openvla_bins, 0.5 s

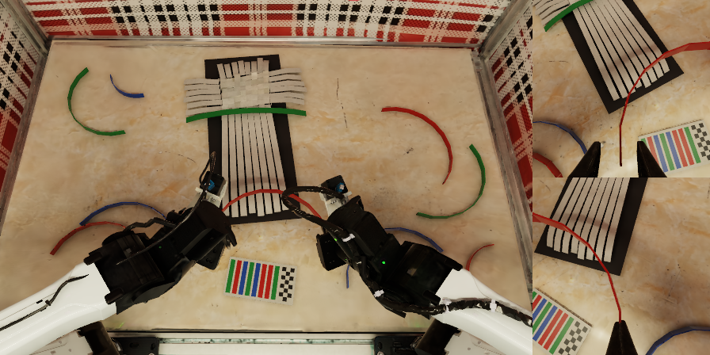R 111 93 766, -32 -20 93, 92 -31 25, 1. L -100 83 737, 21 -20 96, 92 38 -12, 31. Camera 859, 1 -40 -92

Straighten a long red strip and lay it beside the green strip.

128 128 128 128 128 128 0 128 133 136 127 124 130 35
